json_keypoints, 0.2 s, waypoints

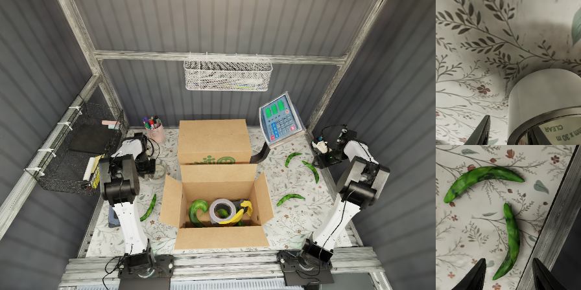R 420 -492 84, 34 13 -93, 36 -93 0, 53. L 393 373 34, -3 3 -100, 15 -99 -3, 41. Camera -120 69 897, 63 -5 -77, -4 -100 3
{"right": {"points": [379.6, -507.6, 196.0, 406.4, -458.1, 83.9, 433.1, -526.4, 84.1]}, "left": {"points": [397.4, 369.5, 153.8, 397.8, 342.7, 33.0, 388.9, 403.0, 35.0]}}

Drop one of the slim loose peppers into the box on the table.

{"right": {"points": [384.1, -510.3, 161.8, 412.0, -464.3, 48.4, 432.4, -534.9, 48.7]}, "left": {"points": [396.7, 369.4, 204.7, 396.8, 342.3, 83.8, 387.8, 403.5, 85.9]}}
